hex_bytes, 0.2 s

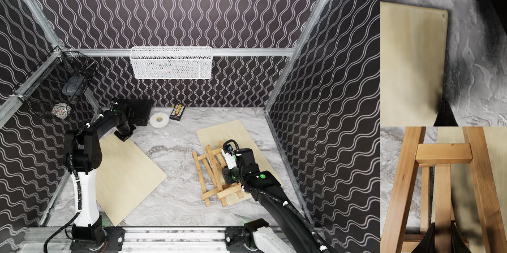R 164 686 305, -21 82 53, 94 1 35, 19. L -363 785 557, -11 97 22, 61 -11 79, 0. Camera 800, 0 78 63, 100 0 0

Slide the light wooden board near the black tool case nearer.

800800800800800800F5482984373A8088007FFFFF
